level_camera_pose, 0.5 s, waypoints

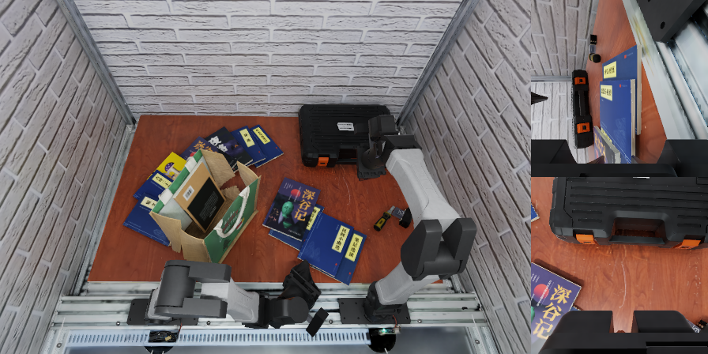R 310 760 479, -2 90 43, 100 0 4, 0. L 125 880 239, 68 37 63, -19 92 -34, 32. Camera 928, 1 84 54, 100 -1 0
R577690370498590543600500504000 L531720310568537563481592466032

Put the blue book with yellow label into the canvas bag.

L533723311568537563481592466032
